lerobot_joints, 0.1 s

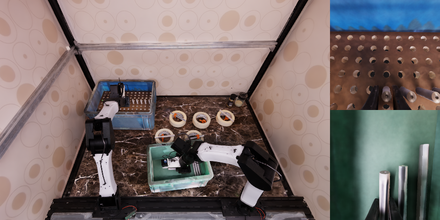R joints 54 101 58 -33 -11 -41, 184 -2 20, -1 31 -95, 99 10 2, 11. L joints 3 127 103 -20 3 3, 600 332 113, 72 -1 -70, -1 -100 0, 22. Camera -126 66 886, 64 0 -77, -1 -100 0
{"right_j1.pos": 53.9, "right_j2.pos": 101.4, "right_j3.pos": 58.3, "right_j4.pos": -32.5, "right_j5.pos": -11.1, "right_j6.pos": -41.2, "right_grip.pos": 12, "left_j1.pos": 3.5, "left_j2.pos": 126.7, "left_j3.pos": 103.3, "left_j4.pos": -20.4, "left_j5.pos": 2.9, "left_j6.pos": 2.6, "left_grip.pos": 24}

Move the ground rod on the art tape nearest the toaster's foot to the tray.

{"right_j1.pos": 53.5, "right_j2.pos": 102.8, "right_j3.pos": 58.2, "right_j4.pos": -32.4, "right_j5.pos": -11.3, "right_j6.pos": -41.9, "right_grip.pos": 0, "left_j1.pos": 3.5, "left_j2.pos": 126.7, "left_j3.pos": 103.3, "left_j4.pos": -20.3, "left_j5.pos": 2.9, "left_j6.pos": 2.6, "left_grip.pos": 23}
